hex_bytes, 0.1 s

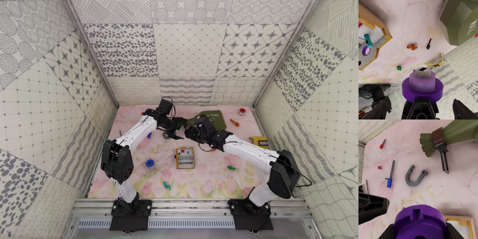R 64 695 466, -44 68 59, 83 56 -3, 53. L 28 675 467, 71 70 9, 36 -47 81, 74. Camera 882, 0 77 63, 100 0 0

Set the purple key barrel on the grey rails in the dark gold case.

800800800800800800DED7FC80B7F47F4807821356
